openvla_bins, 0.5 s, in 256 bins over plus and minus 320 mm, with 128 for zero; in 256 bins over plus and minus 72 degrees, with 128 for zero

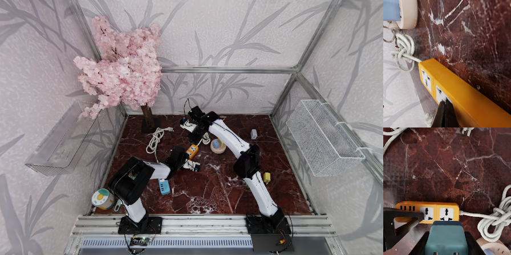R 7 64 921, -32 42 85, 56 -64 53, 40. L -25 176 958, 39 -12 91, -31 92 25, 0. Camera 890, 0 -64 -77

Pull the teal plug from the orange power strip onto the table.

154 106 121 149 131 149 0 133 116 126 130 124 124 0
